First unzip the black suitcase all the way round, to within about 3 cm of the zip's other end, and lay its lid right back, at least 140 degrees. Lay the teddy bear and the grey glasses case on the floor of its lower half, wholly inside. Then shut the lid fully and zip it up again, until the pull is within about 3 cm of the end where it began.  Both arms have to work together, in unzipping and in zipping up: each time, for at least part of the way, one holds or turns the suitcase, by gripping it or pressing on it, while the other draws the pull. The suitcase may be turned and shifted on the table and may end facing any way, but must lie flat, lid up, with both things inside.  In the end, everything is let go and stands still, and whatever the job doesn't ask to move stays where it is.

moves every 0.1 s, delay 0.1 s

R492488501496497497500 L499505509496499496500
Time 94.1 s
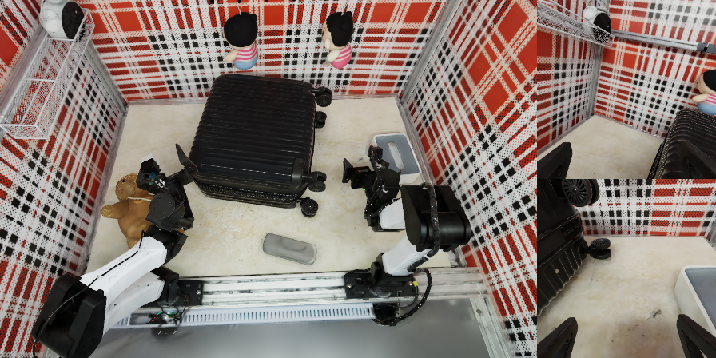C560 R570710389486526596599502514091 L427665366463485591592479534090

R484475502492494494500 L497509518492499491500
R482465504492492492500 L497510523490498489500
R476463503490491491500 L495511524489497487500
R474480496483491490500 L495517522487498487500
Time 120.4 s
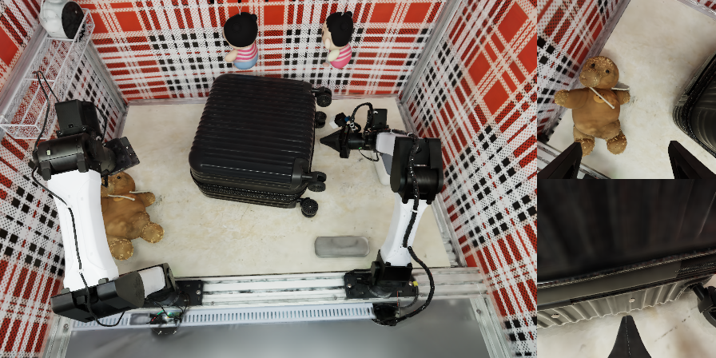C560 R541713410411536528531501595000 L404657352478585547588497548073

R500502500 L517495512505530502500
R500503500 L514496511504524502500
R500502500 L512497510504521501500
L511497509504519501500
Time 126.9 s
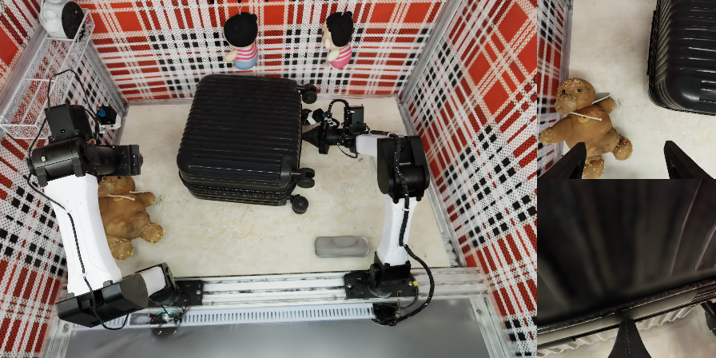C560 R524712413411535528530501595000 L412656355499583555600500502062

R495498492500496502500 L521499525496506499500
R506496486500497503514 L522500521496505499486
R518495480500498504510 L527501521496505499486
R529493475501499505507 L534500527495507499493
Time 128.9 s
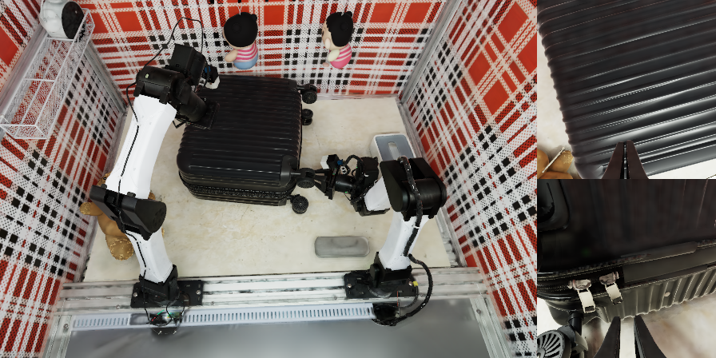C560 R527715375408517535537504593015 L459659386515590541594499466000

R493477475507503507500 L534514502496504502500
R496475490508503505500 L519523499491501504500
R499476501509503504500 L504530497486499507500
R500481501508502503500 L498532497487498506500
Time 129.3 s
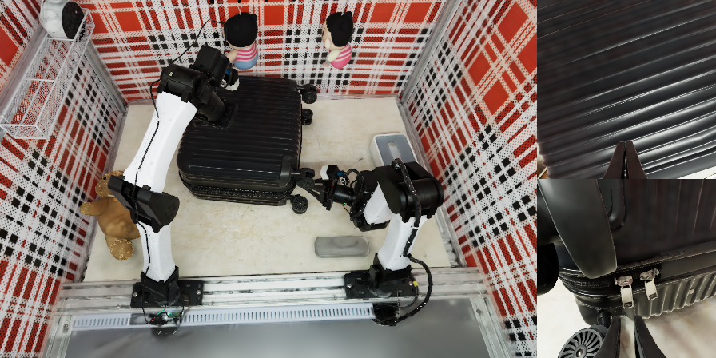C560 R525713367408513537538506592015 L469663388516591537592499460000

R499485499506501502500 L498534495490499505500
R499488498505501502500 L498530493493499504500
R499489498504501501500 L499521496498499502500
R500490498504501501500 L500506500503499499500
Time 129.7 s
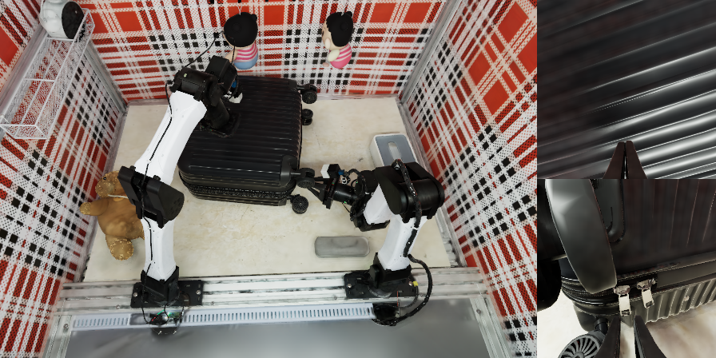C560 R525711368408511538539503592015 L469675387511596524592500461000

R500492499 L501501500504499498500
R500497499 L500504497502499499500
L498511494498499501500
L495521487491499504500
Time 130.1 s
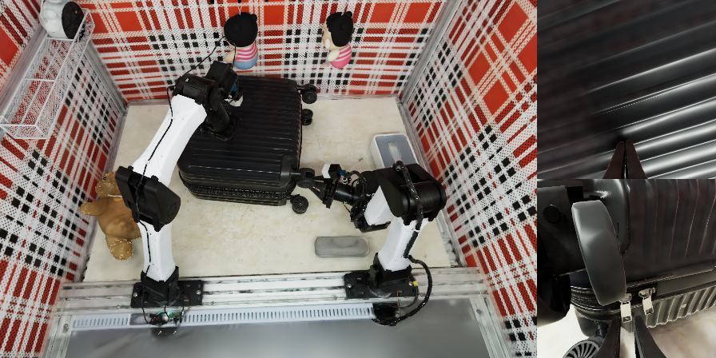C560 R525709368408509539539500592015 L469678387511596525592500461000

L493525483488499506500
L493525482487499506500
L491531479485499507500
L490536476482499508500
L489539474480499509500
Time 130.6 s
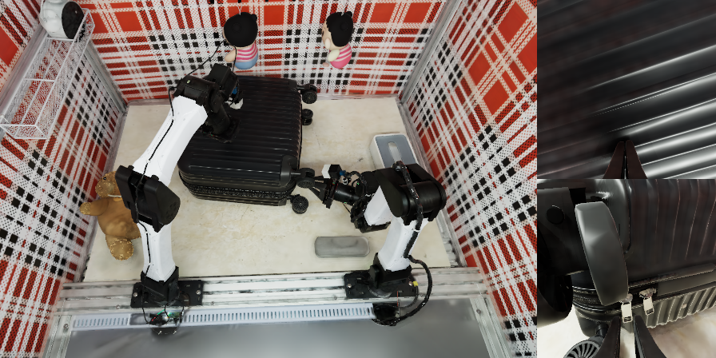C560 R525709368408508539539500592015 L469679386511596524592500461000

L489540474480499510500
L488543472478499510500
L487545470477499511500
L487548469475499512500
L486550467474499512500
L485553466473499513500
L484555464472499514500
L485555464472499513500
L485553465472499513500
L485553465472499513500
L485553465472499513500
L485554465472499513500
L485554464472499513500
L485554465472499513500
L485553465472499513500
L485553465472499513500
L485553465472499513500
L485554465472499513500
R497500501 L485554465472499513500
R495501503 L485554465472499513500
R492501504 L485553465472499513500
R492500506 L485553465472499513500
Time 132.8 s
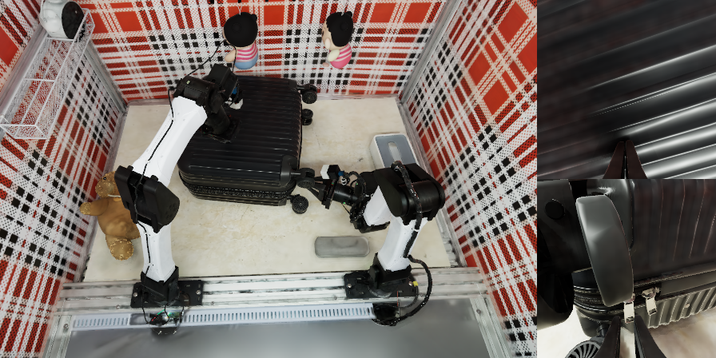C560 R524709367408509539539501592015 L469679386511596525592500461000

R492497508 L485554465472499513500
R494496508 L484555464472499513500
R495496507 L485554464472499513500
R495497507 L485553465472499513500
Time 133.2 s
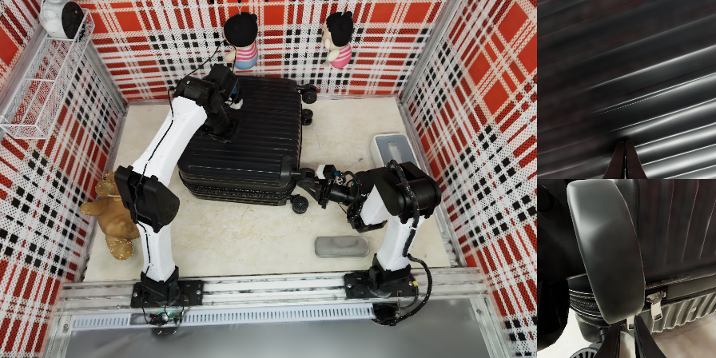C560 R521710368408510539539501592015 L469679386511596525592500461000

R495496507 L485553465472499513500
R500500500500500500500 L485553465472499513500
R500500500 L485554464471499514500
L485554464472499513500
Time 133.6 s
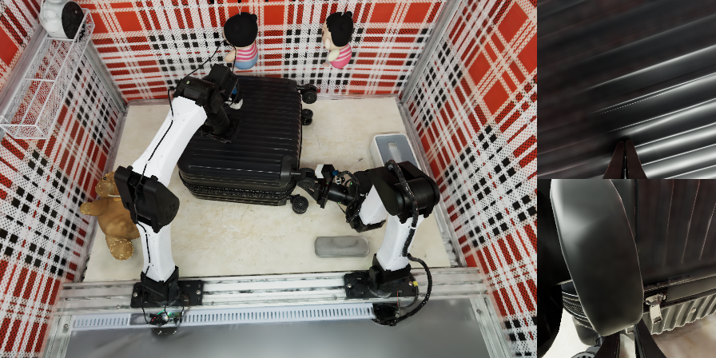C560 R521710368409510539540501592015 L469679386511596525592500461000

L484555464471499514500
R504497498 L484555464471499514500
R507495497501499501500 L485553465472499513500
R505495496 L484555464471499514500
R503493497 L484555464471499514500
R501492499503499501500 L484555464471499514500
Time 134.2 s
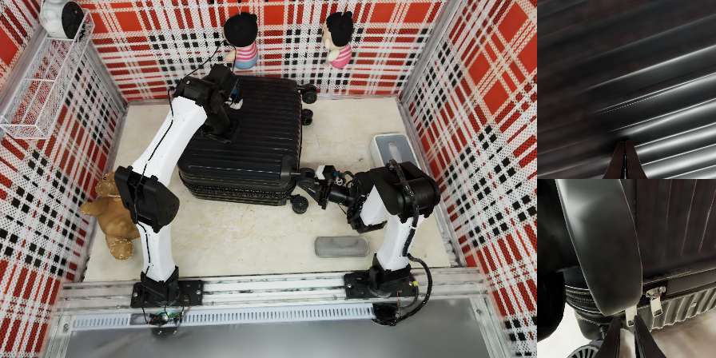C560 R522711368409511539540502592015 L469679386511596525592500461000

R501491500503499501500 L484555464471499514500
R501491500503499501500 L485555464471499514500
R501492500503499501500 L484555464471499514500
R501492500503499501500 L484555464471499514500
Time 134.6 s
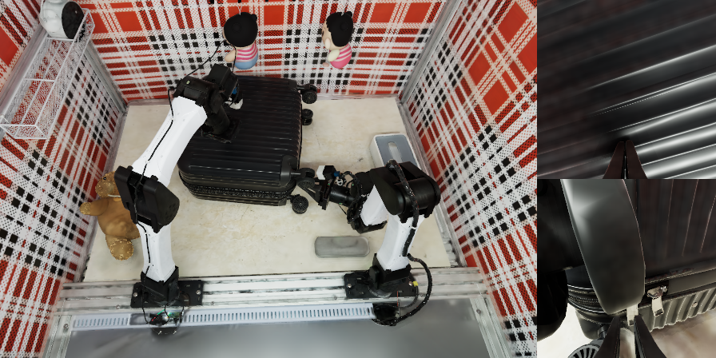C560 R522711367408511539539502592015 L469679386511596525592500461000

R500493500 L484555464471499514500
R500494500 L484555464471499514500
R500496501 L484555464471499514500
R500498501 L484555464471499514500
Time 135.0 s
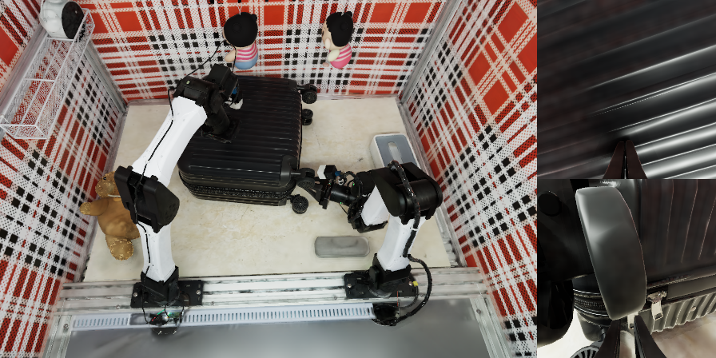C560 R522710367408509538538501592015 L469679386511596525592500461000

L484555464471499514500
R499499502500501501500 L484555464471499514500
R498499503 L485555464471499514500
R499500503 L484555464471499514500
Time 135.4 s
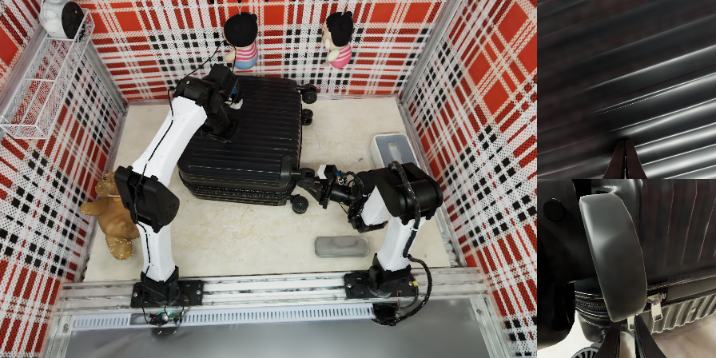C560 R522709367408509538538500592015 L469679386511596525592500461000

R499502503 L484555464471499514500
R500503503 L485555464471499514500
R500503503 L484555464471499514500
R500504503 L484555464471499514500
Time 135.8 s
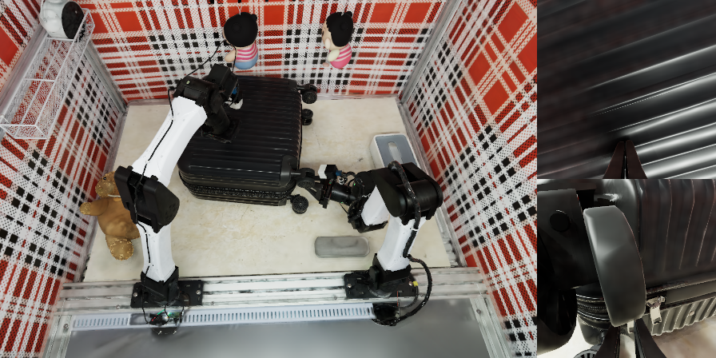C560 R522708367408508538538500592015 L469679386511596525592500461000

R500504503 L484555464471499514500
R500504502 L484555464471499514500
R500503502 L484555464471499514500
L484555464471499514500
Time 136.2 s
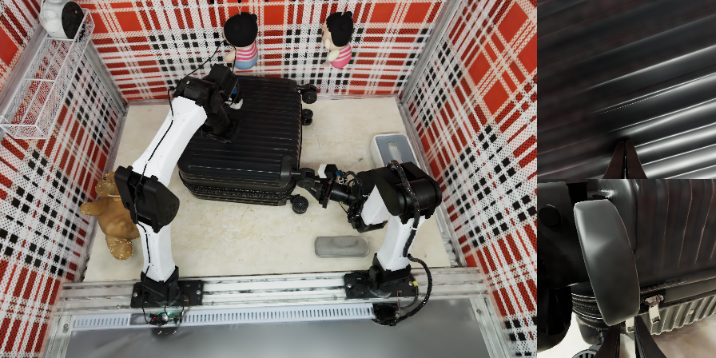C560 R522709368408508539539501592015 L469679386511596525592500461000

L484555464471499514500
L485555464471499514500
R500500499500500500485 L485555464471499514500
R500500499500500500485 L484555464471499514500
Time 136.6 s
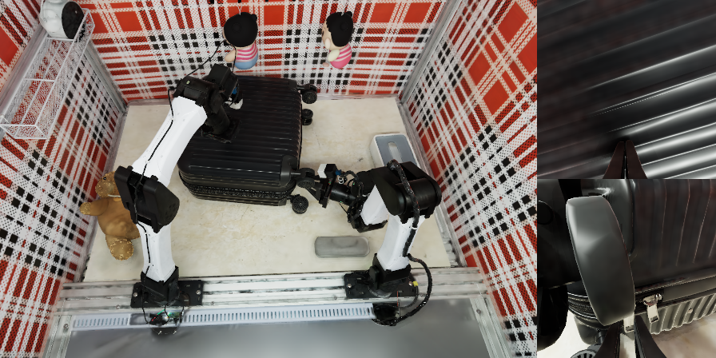C560 R522709368408508539539501592009 L469679386511596525592500461000

L484555464471499514500
L484555464471499514500
L485555464471499514500
L484555464471499513500
L484555464471499514500
L484555464471499514500
L485555464471499514500
L484555464471499514500
L484555464471499514500
L484555464471499514500
L484555464471499514500
L484555464471499514500
R500500500500500500517 L484555464471499514500
R500500500500500500517 L484555464471499514500
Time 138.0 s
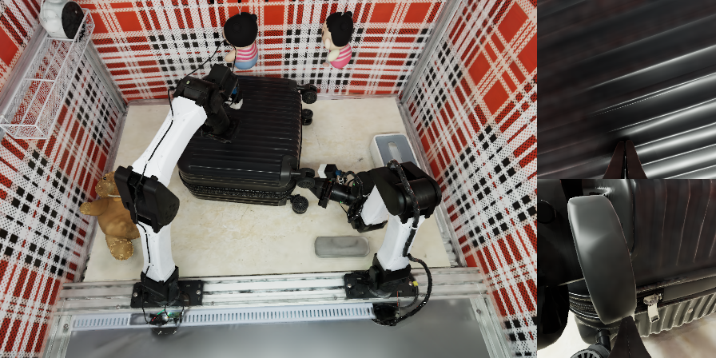C560 R522709368408508539539501592002 L469679386511596525592500461000

R500500500500500500513 L484555464471499513500
L484555464471499514500
L485555464471499514500
L484555464471499514500
R498500501 L484555464471499514500
R496500501 L484555464471499514500
R495500502 L484555464471499514500
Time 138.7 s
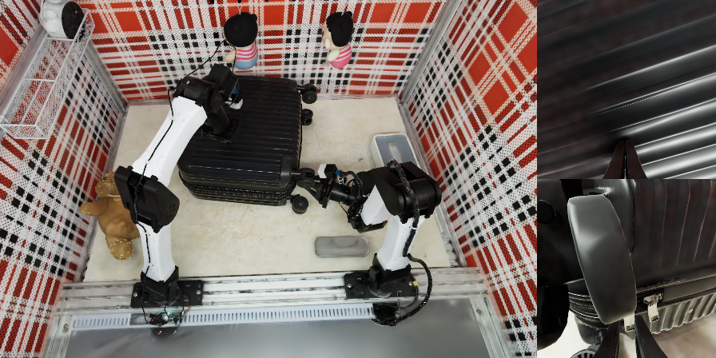C560 R522709368408508539539501592016 L469679386511596525592500461000

R494500503 L484555464471499514500
R495500505 L484555464471499514500
R494500506 L485555464471499514500
R500500500 L484555464471499514500
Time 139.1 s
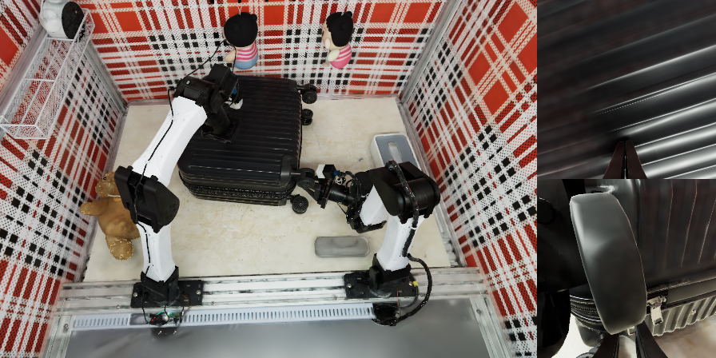C560 R521709368409508540540501592016 L469679386511596525592500461000

R500500500 L484555464471499514500
L484555464471499514500
L484555464471499514500
L484555464471499514500
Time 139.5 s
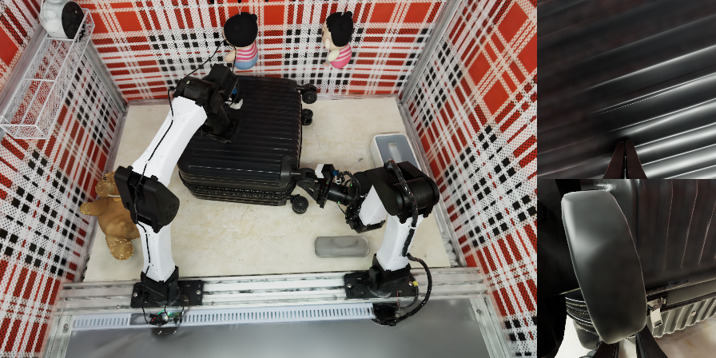C560 R520709368409508540540501592016 L469679386511596525592500461000

R503500501 L484555464471499514500
R504500503 L484555464471499514500
R502500503 L484555464471499514500
R499500503 L484555464471499514500
R496500504 L484555464471499514500
R495500505 L484555464471499514500
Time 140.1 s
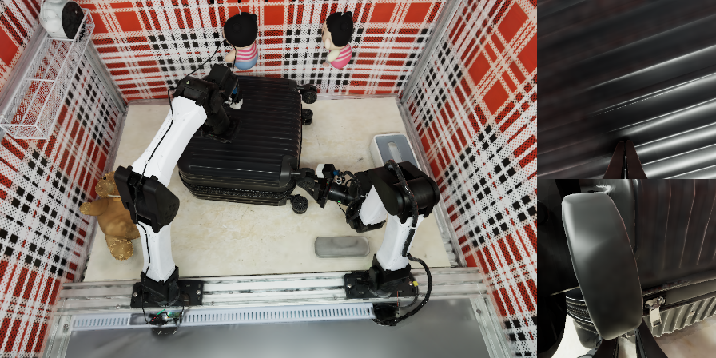C560 R521709368409508540540501592016 L469679386511596525592500461000

R495501506 L484555464471499513500
R494501506 L484555464471499514500
R494501505 L485555464471499514500
R494501506 L485555464471499514500
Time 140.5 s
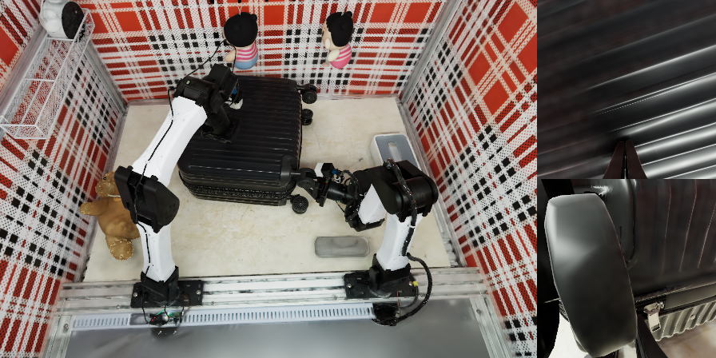C560 R520709369408508539539500592016 L469679386511596525592500461000

R493501506 L484555464471499514500
R492501507 L484555464471499514500
R492500507 L484555464471499514500
R500500500 L484555464471499514500
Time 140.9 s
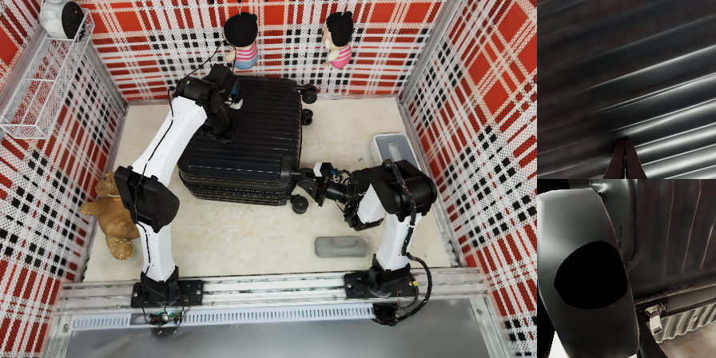C560 R519709369408508539539501592016 L469679386511596525592500461000

L484555464471499514500
R500500500 L485555464471499514500
L484555464471499514500
R502500500 L484555464471499514500
R504500500 L484555464471499514500
R504500500 L485555464471499513500
R503499500 L485555464471499514500
R502499500500500500484 L484555464471499514500
R502499500500500500484 L484555464471499514500
R501499500500500500492 L484555464471499514500
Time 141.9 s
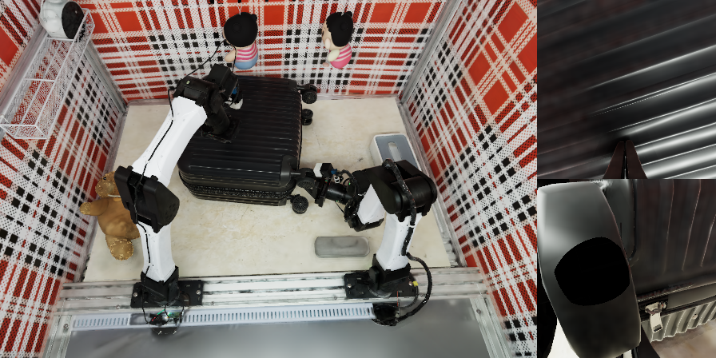C560 R519710369408508539539501592008 L469679386511596525592500461000

R501499500500500500493 L485555464471499514500
R501499500500500500493 L484555464471499514500
L484555464471499514500
L484555464471499514500
L484555464471499514500
L485555464471499514500
L484555464471499514500
L484555464471499513500
L484555464471499514500
L485555464471499514500
R502500499499506499493 L484555464471499514500
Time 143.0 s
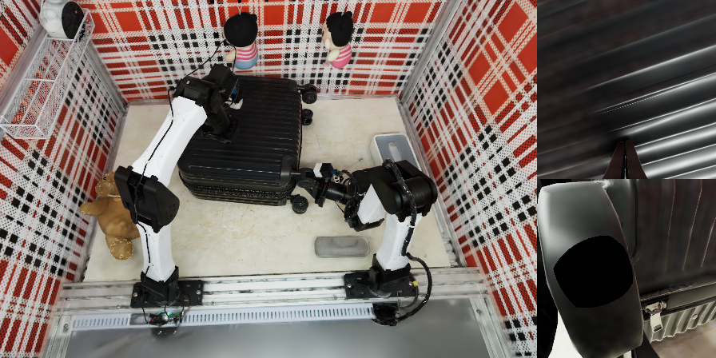C560 R519710369408509539539500592008 L469679386511596525592500461000

R501502499498512498493 L485555464471499514500
R499502496497516498493 L484555464471499513500
R498503497496519498493 L484555464471499514500
R498503500496521498493 L484555464471499514500
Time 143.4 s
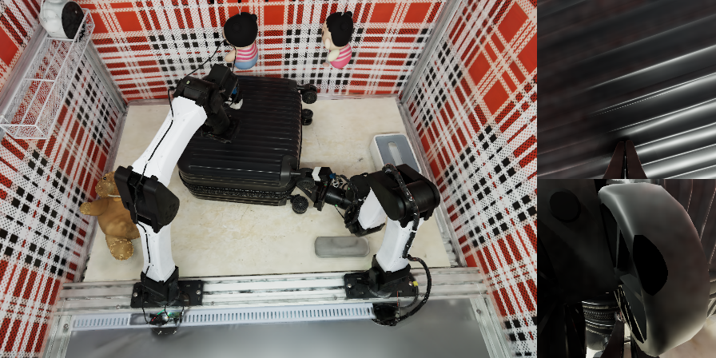C560 R519710366411511544544500590008 L469679386511596525592500461000

R499503500496522498493 L485555464471499513500
R497503500497522498493 L485555464471499513500
R498502500497522499493 L485555465471499513500
R499501502497521500493 L485555465471499513500
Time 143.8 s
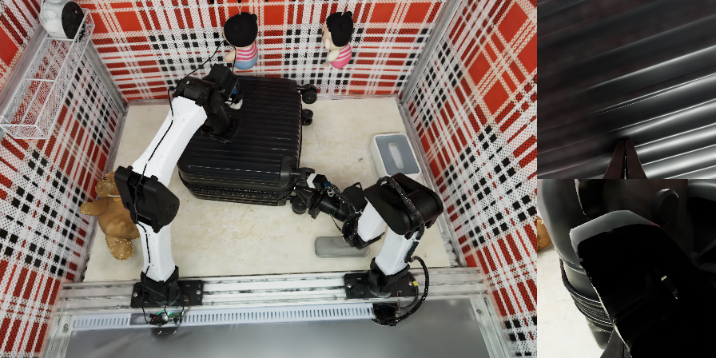C560 R516710361418514556556499583008 L469679386510596525592500461000

R500500503498521501493 L485555464471499513500
R501500504499522501493 L485555464471499513500
R502500504499522501493 L485555464471499513500
R503499505499523501493 L485555465471499513500
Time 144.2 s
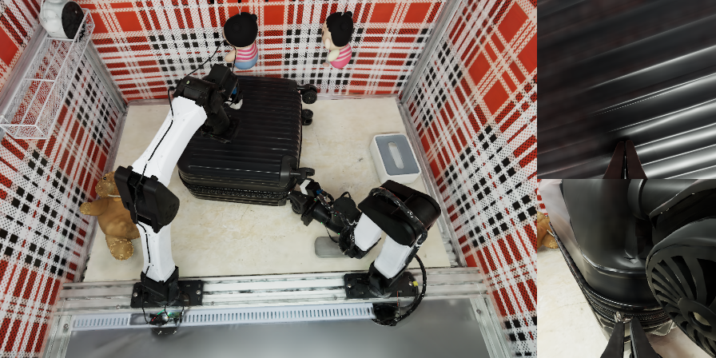C560 R513710357424515564564499577008 L468679386510596525592500461000

R503499507500523502493 L485555464471499513500
R504499509500524502493 L485555464471499513500
R503498510501524502493 L485555465471499513500
R501499511502525502493 L485555465471499513500
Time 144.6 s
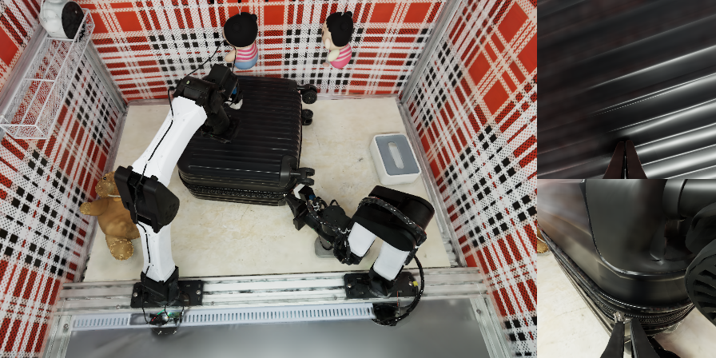C560 R509710355432515572573499568008 L468679386510596525592500461000

R503499513502526502493 L485555464471499513500
R505499514503528502493 L485555465472499513500
R507499513503529502493 L485555464471499513500
R507500514503530501493 L485554465472499513500
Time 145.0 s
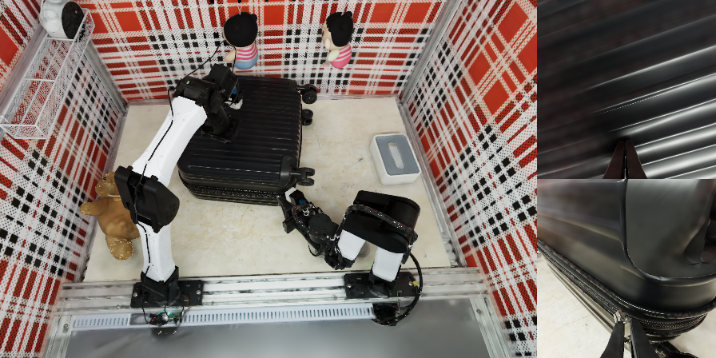C560 R505710354442514580581499559008 L468679386510596525592500461000

R507500512504530501493 L485553465472499513500
R505502509504530500493 L485554465472499513500
R503503507503530499493 L485554465472499513500
R500503505502530497493 L485554465472499513500
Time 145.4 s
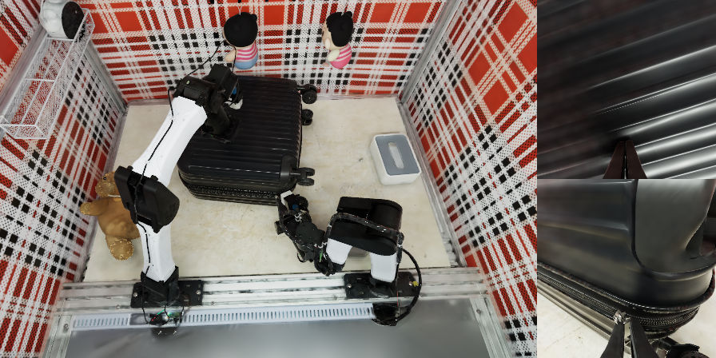C560 R504710354459511591591499541008 L468679386510596525592500461000

R498504503501529495493 L485554465472499513500
R495504501501525495493 L485553465472499513500
R493504499500522495493 L485553465472499513500
R494504499500518494493 L485553465472499513500
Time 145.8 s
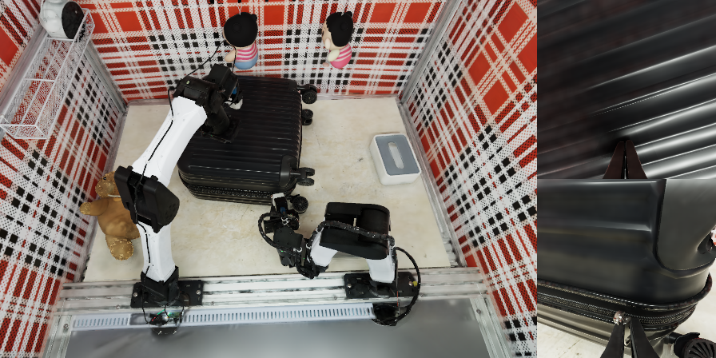C560 R500710354480510597598499520008 L468679386510596525592500461000

R498505502499517494493 L485554465472499513500
R500504503500514495493 L485554465472499513500
R500503503501511496493 L485554465472499513500
R499503502501508496493 L485554465472499513500
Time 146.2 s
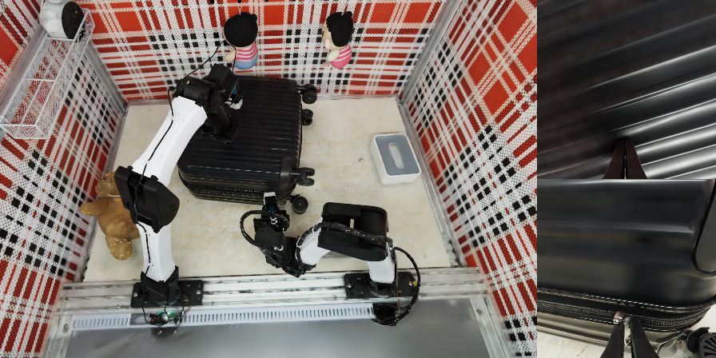C560 R496710354488512599599499512008 L468679386510596525592500461000

R498502502501507497493 L485554465472499513500
R496501502501507498493 L485553465472499513500
R495500502502506498493 L485553465472499513500
R496500502502505498493 L485553465472499513500
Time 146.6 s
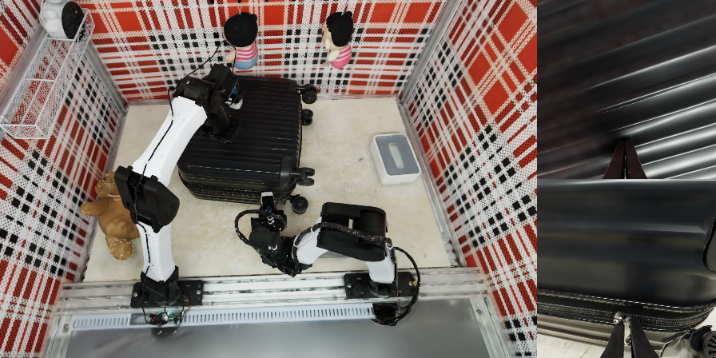C560 R495710355491513599600499509008 L468679386510596525592500461000

R498500501502504498493 L485554465472499513500
R499500501502504498493 L485554465472499513500
R499500501502504498493 L485554465472499513500
R500500500500500500493 L485554465472499513500
L485553465472499513500
L485553465472499513500
L485553465472499513500
L485554465472499513500
L485555465472499513500
L485554465472499513500
L485554465472499513500
L485553465472499513500
L485553465472499513500
L485553465472499513500
L485554465472499513500
R489501498498496499493 L485554465472499513500
R477503496496492498493 L485554465472499513500
R469502497496487498493 L485554465472499513500
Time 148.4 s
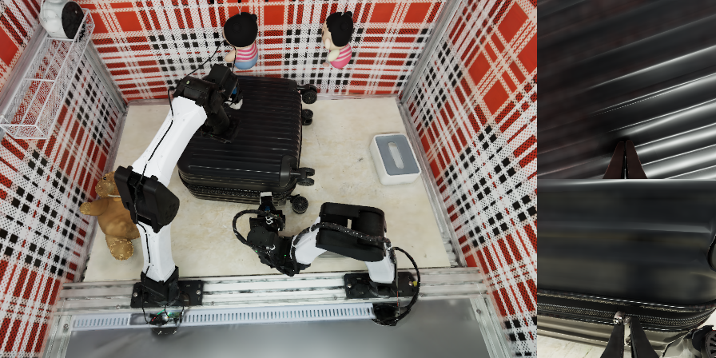C560 R494710355492513599600499508008 L468679386510596525592500461000

R463502498495483498493 L485554465472499513500
R466502499496491497493 L485553465472499513500
R466503500496498495493 L485553465472499513500
R463503501497501496493 L485553465472499513500
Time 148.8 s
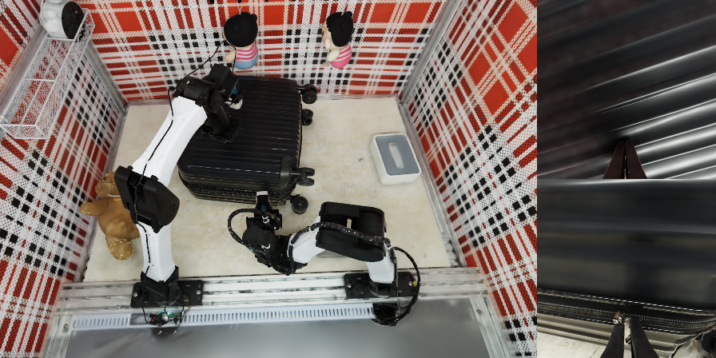C560 R491710355491515598600499510008 L468679386510596525592500461000

R465503501498502496493 L485554465472499513500
R460502501498499496493 L485554465472499513500
R454501502498496497493 L485554465472499513500
R449501503498495496493 L485554465472499513500
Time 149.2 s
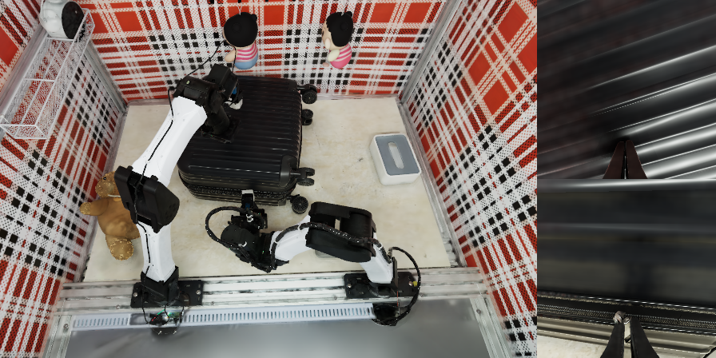C560 R481710356495515599600499505008 L468679386510596525592500461000

R448501503498494496493 L485554465472499513500
R448501504498495496493 L485553465472499513500
R449501504498495495493 L485553465472499513500
R461502503498495495493 L485553465472499513500
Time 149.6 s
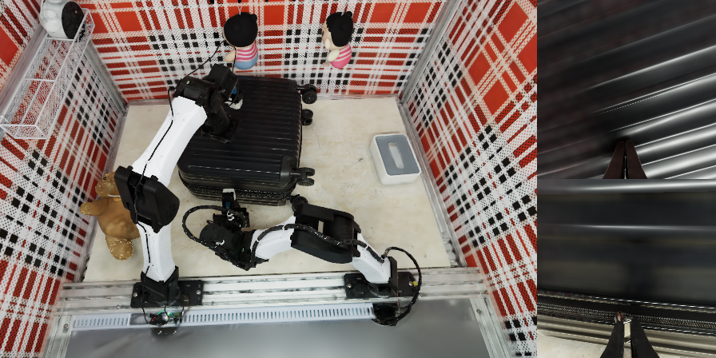C560 R468710357495515599600499505008 L468679386510596525592500461000

R466501503498495495493 L485554465472499513500
R469501503498496495493 L485554465472499513500
R473501502498496495493 L485554465472499513500
R481502501498496495493 L485554465472499513500
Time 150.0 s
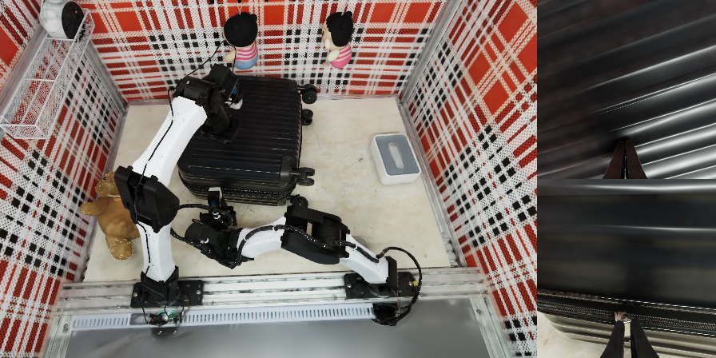C560 R459710358495515599600498506008 L468679386510596525592500461000

R489502500498496495493 L485554465472499513500
R491502499498496495493 L485553465472499513500
R491502499498496495493 L485553465472499513500
R491502500498496495493 L485553465472499513500
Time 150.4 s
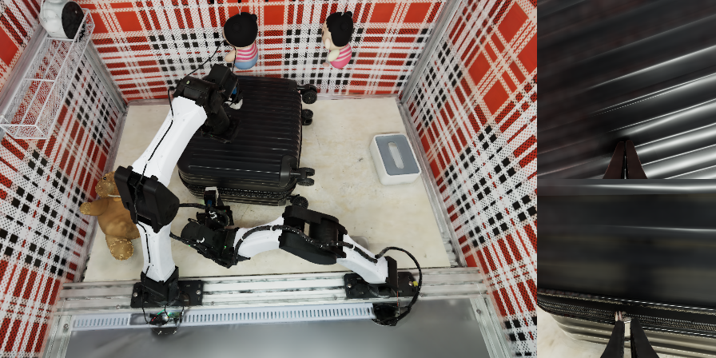C560 R458710358495515599600498506008 L468679386510596525592500461000

R492502499499496495493 L485554465472499513500
R493502499499497496493 L485554465472499513500
R495502499499497496493 L485554465472499513500
R495502499499497496493 L485554465472499513500
